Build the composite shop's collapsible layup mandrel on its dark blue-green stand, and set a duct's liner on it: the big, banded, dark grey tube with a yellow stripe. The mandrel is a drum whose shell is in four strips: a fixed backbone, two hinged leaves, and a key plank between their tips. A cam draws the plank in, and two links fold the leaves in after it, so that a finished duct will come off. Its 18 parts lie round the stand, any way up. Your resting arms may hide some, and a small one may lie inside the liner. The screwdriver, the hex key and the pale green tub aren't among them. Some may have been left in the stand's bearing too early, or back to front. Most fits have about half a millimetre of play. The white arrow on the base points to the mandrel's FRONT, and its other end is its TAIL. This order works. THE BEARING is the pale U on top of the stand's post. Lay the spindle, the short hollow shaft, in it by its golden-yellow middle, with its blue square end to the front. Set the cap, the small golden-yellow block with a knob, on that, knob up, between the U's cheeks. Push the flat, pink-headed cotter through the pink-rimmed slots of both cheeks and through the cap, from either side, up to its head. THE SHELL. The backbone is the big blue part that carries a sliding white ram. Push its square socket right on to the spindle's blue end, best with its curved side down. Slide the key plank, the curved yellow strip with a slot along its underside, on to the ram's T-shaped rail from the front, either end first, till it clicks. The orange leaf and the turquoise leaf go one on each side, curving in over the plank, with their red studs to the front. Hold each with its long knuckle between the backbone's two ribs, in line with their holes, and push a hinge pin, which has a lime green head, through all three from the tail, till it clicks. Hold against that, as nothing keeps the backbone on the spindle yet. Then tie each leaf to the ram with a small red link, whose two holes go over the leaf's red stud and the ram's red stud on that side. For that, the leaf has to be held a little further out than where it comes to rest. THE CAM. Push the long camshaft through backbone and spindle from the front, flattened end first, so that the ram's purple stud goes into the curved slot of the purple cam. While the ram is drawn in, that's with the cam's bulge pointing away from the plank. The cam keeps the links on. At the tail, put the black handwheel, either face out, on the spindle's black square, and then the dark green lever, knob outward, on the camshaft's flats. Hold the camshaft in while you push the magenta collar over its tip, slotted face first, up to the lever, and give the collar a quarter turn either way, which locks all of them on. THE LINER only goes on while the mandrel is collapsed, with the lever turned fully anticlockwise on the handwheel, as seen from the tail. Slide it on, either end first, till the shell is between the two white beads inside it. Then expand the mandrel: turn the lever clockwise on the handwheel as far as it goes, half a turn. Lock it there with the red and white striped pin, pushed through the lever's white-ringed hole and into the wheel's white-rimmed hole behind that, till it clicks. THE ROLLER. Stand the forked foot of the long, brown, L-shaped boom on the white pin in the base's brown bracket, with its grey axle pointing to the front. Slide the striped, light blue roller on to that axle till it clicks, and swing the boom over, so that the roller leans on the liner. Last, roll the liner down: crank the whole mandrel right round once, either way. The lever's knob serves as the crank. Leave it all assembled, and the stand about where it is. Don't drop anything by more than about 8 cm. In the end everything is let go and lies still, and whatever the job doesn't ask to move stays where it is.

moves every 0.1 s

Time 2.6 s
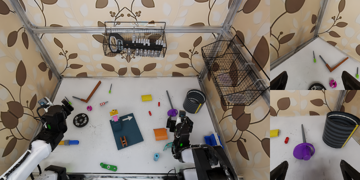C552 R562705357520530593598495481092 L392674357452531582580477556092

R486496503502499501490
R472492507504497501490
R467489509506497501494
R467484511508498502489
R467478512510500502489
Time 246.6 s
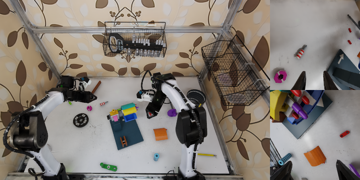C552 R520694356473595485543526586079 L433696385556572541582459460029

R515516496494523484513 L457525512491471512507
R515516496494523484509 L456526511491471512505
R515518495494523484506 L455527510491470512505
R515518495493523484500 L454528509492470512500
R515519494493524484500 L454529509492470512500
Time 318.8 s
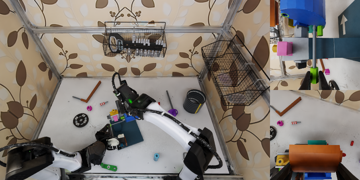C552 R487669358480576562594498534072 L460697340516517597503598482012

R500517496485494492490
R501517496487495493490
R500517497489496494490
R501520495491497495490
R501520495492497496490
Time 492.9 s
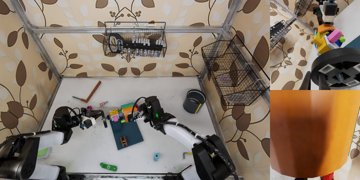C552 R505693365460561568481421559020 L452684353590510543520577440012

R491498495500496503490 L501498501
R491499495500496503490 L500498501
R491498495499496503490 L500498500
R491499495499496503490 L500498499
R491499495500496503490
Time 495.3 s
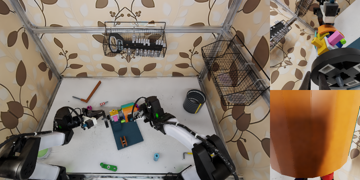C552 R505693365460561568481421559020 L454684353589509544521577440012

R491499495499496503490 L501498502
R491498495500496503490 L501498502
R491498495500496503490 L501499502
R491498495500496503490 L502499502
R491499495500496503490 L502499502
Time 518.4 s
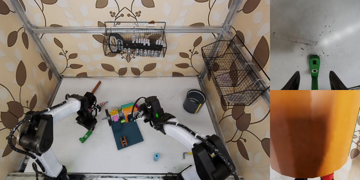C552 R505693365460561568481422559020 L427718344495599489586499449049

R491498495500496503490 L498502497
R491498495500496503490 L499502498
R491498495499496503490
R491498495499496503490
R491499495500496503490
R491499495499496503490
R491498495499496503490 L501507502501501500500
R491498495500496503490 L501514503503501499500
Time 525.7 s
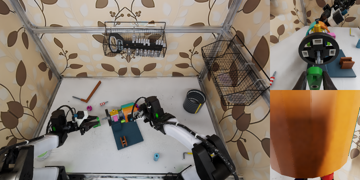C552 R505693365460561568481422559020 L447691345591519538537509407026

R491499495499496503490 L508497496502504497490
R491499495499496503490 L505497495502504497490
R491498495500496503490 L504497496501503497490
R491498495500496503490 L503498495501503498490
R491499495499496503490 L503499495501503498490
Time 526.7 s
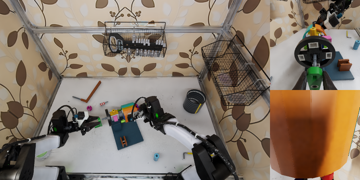C552 R505693365460561568481422559020 L448690344592516535534509406026

R491498495500496503490
R491498495499496503490
R491498495499496503490
R491499495499496503490 L501501500
R491498495500496503490 L502502500501500500490
R491498495500496503490 L502502500
R491499495499496503490 L501501501
R491499495499496503490 L501500502
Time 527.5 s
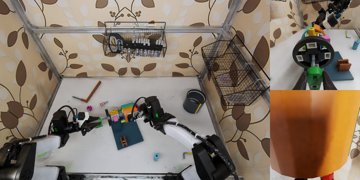C552 R505693365460561568481422559020 L449691343593515534533509406026

R491499495499496503490 L501500503
R491498495500496503490 L501500503
R491498495500496503490 L500501503
R491498495499496503490 L500501503
R491498495499496503490 L500501503
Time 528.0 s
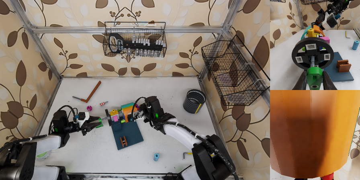C552 R505693365460561568481422559020 L450690343593515533532510406026

R491498495500496503490 L500501504
R491498495500496503490 L500501503
R491498495500496503490 L500501503
R491498495499496503490 L501500502
R491499495499496503490
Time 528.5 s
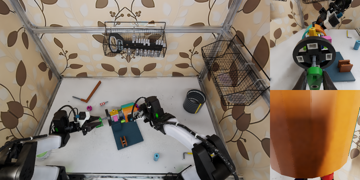C552 R505693365460561568481422559020 L450691344592516535534510406026

R491498495500496503490
R491499495500496503490 L501499501
R491498495500496503490
R491498495499496503490 L502499501
R491499495499496503490 L502499501
R491499495499496503490 L502499501
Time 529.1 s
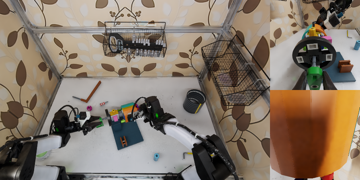C552 R505693365460561568481422559020 L450691344592516535534510406026

R491498495500496503490 L502499501
R491498495500496503490 L503499502
R491498495499496503490 L503498503
R491499495499496503490 L505498503501500500490
R491498495500496503490 L506498504
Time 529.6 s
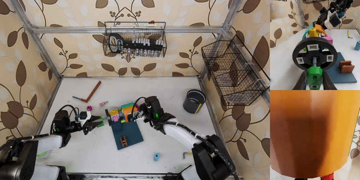C552 R505693365460561569481422559020 L451691345592516535534510407026

R491498495500496503490 L507499504
R491498495499496503490 L508500505
R491498495499496503490 L508500505
R491498495499496503490 L507500504
R491498495499496503490 L507500504
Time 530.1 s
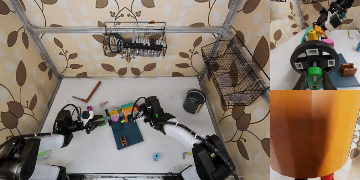C552 R505693365460561569481421559020 L454691346592515536534512407026

R491498495499496503490 L507500504
R491499495499496503490 L508499504
R491498495499496503490 L509499503499501500490
R491498495499496503490 L508499502
R491498495499496503490 L506499501
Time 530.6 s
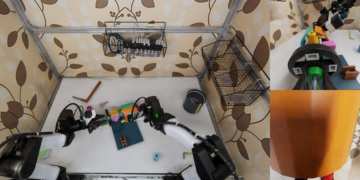C552 R505693365460561569481421559020 L457691347592516536534511407026

R491498495499496503490 L503499501
R491498495499496503490 L502499500
R491499495499496503490 L502499500
R491498495499495503490 L502499500
R491498495500496503490 L502499500
R491498495500496503490
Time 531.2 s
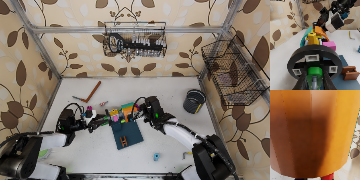C552 R505693365460561569481421559020 L457691347592516536534511407026

R491499495499496503490
R491499495499496503490
R491498495499495503490
R491498495500496503490
R491498495500496503490
R491498495499496503490
R491499495499496503490 L501499500500501500514
R491498495499495503490 L501500500500501500514
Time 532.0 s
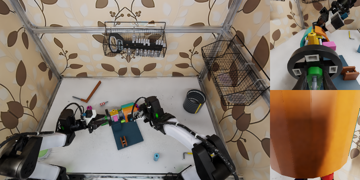C552 R505693365460561569481422559020 L457691347592516535534511406032

R491498495500496503490 L501499500500501500512
R491498495500496503490
R491498495499495503490
R491499495499496503490
R491499495499496503490 L492501495
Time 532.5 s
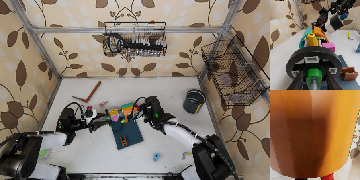C552 R505693365460561569481422559020 L458691347593516534532510406038

R491498495500496503490 L487501492500501500500
R491498495500495503490 L487501490
R491499495499496503490 L486500490
R491498495499495503490 L488500490
R491498495500495503490 L488500491
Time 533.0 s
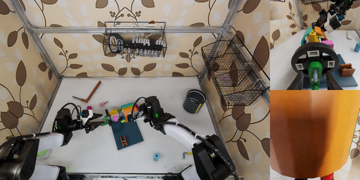C552 R505693365460561569481422559020 L453690346593515533532509406038

R491498495500496503490 L489500491
R491498495499496503490 L490500491501500500500
R491498495499496503490 L490501492
R491499495499496503490 L490501492
R491499495499495503490 L492501493
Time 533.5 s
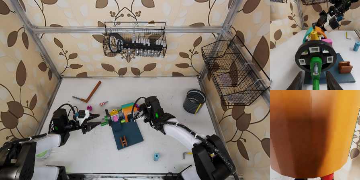C552 R505693365460561569481422559020 L450689345593515534533509406038

R491499495499495503490 L495502493
R491498495500495503490 L497502494
R491499495499496503490 L498502495
R491499495499496503490 L498502496
R491499495499495503490 L498502496
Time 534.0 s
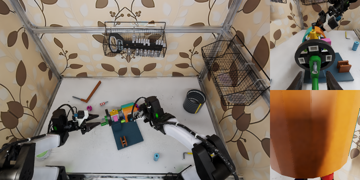C552 R505693365460561569481422559020 L449689344593515533532509406038

R491498495500496503490 L498502496
R491498495500495503490 L499501497
R491499495499496503490
R491499495499496503490
R491498495499495503490
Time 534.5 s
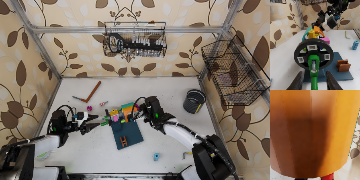C552 R505693365460561569481422559020 L449689343593515534532510406038

R491498495500496503490
R491498495500495503490
R491498495499495503490
R491498495499496503490 L490510506495495505500
R491498495499495503490 L480519512489490509500
R491499495499496503490 L475524519485487514506
R491498495500496503490 L475525525484486517506
R491499495499495503490 L478526526482487520506
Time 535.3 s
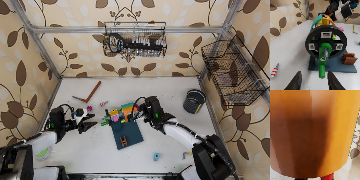C552 R505693365460561569481422559020 L442694348586529541542503409043

R491499495499496503490 L479531525480487522500
R491498495500496503490 L480533524478488523505
R491498495500495503490 L480533523479489524500
R491498495499495503490 L481530522479491525505
R491499495499495503490 L482528522480492525500
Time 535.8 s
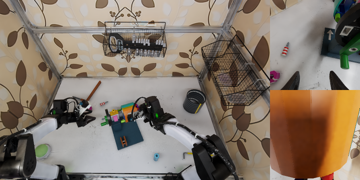C552 R505693365460561569481422559020 L435702359569559541554496416050

R491499495499496503490 L481526521479493525505
R491498495500496503490 L480525519479493526500
R491498495500495503490 L479524518479493526500
R491499495499495503490 L478523516479493526500
R491499495499496503490 L477522515478492525500
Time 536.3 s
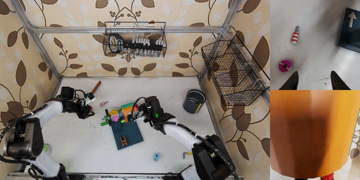C552 R505693365460561569481422559020 L429708369547583530561495421054

R491498495499495503490 L476521514478492525500
R491498495499495503490 L475520513478491524500
R491498495500496503490 L475519512478491524500
R491498495500496503490 L477518512480491523500
R491498495499495503490 L480517509482492521500
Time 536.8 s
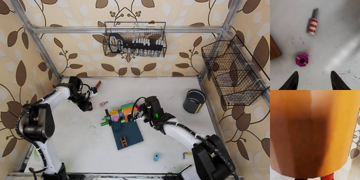C552 R505693365460561569481422559020 L421713380522596515568496427054

R491499495499495503490 L484515505485493518500
R491498495500496503490 L487514503487494515500
R491499495499495503490 L490512502489495512500
R491499495499495503490 L493511502491496510500
R491499495499496503490 L495510502492496509500
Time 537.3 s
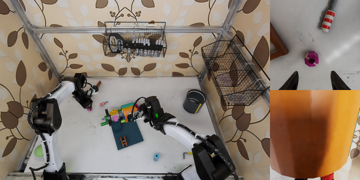C552 R505693365460561569481422559020 L418716383508599506572498430054

R491498495500496503490 L496510502493497508500
R491499495499495503490 L496510503494497508500
R491499495499495503490 L496511503494497508500
R491498495500495503490 L497509501494498507500
R491498495500496503490 L498508499495498505500
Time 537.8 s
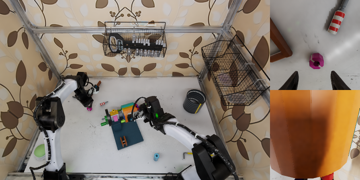C552 R505693365460561569481422559020 L417718386503600503573500431054

R491499495499496503490 L499507496496498504500
R491499495499495503490 L499506496496498504500
R491498495500495503490 L499506497497498504500
R491498495500496503490 L499506497497499504500
R491499495499495503490 L500506498497499503500
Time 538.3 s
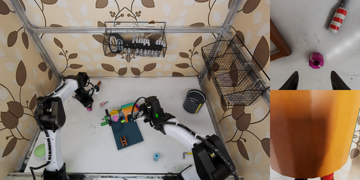C552 R505693365460561569481422559020 L417718385501600501573500432054

R491499495499495503490 L499504499498499502500
R491498495500495503490 L499502499
R491498495500495503490
R491499495499495503490
R491498495499496503490
R491498495499496503490
R491499495499495503490
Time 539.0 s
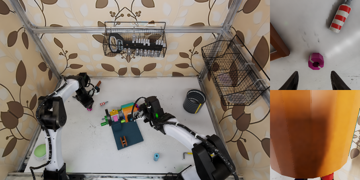C552 R505693365460561569481422559020 L416719385499600500574500433054

R491498495500495503490 L502506502501500499488
R491498495500495503490 L503513504502501499488
R491498495499496503490 L503518504502501499492
R491499495499496503490 L503522502
R491499495499495503490 L503522501
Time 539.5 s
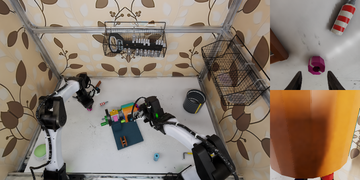C552 R505693365460561569481422559020 L417722385499600501574501433042

R491498495500495503490 L503522501
R491498495499496503490 L502520500499501499500
R491498495499496503490 L502519500
R491498495500495503490 L502515499
R491498495500495503490 L502512499
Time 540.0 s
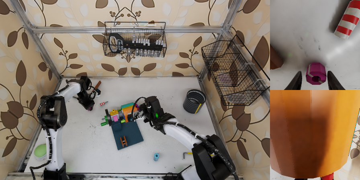C552 R505693365460561569481422559020 L417727385499600501574501432042

R491498495499496503490 L502510499
R491498495499495503490 L502510499
R491498495500496503490 L502510499499501499460
R491498495500495503490 L502509498499501499460
R491498495499495503490 L502509498499501499470
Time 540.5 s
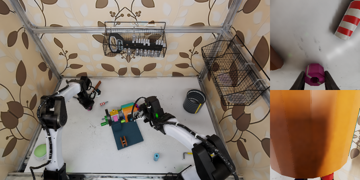C552 R505693365460561569481422559020 L417727385499600501574501432031

R491499495499495503490 L502509498499501499470
R491498495500495503490 L502509498499501500470
R491498495499495503490 L502501496498500500490
R491499495499496503490 L501493494497500500490
R491498495500496503490 L501481496
R491498495500496503490 L502469498499501499490
R491498495499495503490 L502470501
R491498495499495503490 L501477501
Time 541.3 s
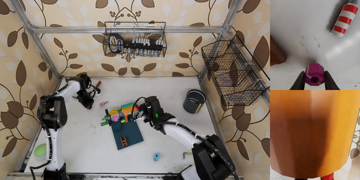C552 R505693365460561569481422559020 L417723385499600500574500432031

R491498495500495503490 L501483499
R491498495500496503490 L501484500
R491498495499495503490 L501484501
R491498495499496503490 L502484502
R491498495500495503490 L501485503
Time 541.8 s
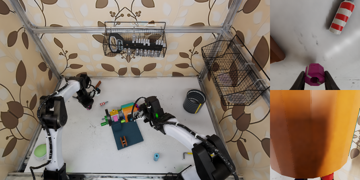C552 R505693365460561569481422559020 L417722384500600498574499432031

R491498495500495503490 L501487503
R491499495499496503490 L501490502
R491499495499495503490 L500492501
R491498495500495503490 L500493501
R491498495500496503490 L500496501
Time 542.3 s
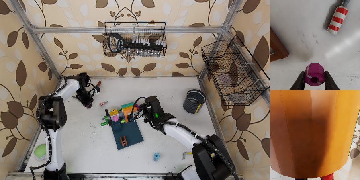C552 R505693365460561569481422559020 L417719385500600500573500432031

R491498495500496503490
R491498495499495503490
R491499495499495503490 L499502500
R491498495500495503490 L499502500
R491498495499496503490 L500502500
R491498495499496503490 L500502500
R491498495500495503490 L500502500
R491498495500495503490
R491499495499496503490 L499502500
R491499495499495503490
R491499495499495503490 L503498497505503496490
R491498495500496503490 L507494494511507492490
R491498495500496503490 L511490491517511488490
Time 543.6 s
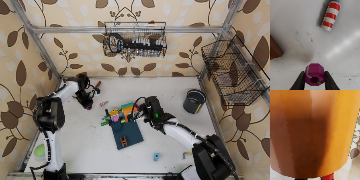C552 R505693365460561569481422559020 L418720381504600502571499429031

R491499495499496503490 L514483497522513486490
R491498495499495503490 L515482504525513485490
R491498495499495503490 L515485506526514485490
R491498495500495503490 L516490503525514485490
R491498495500496503490 L516490501525514485490
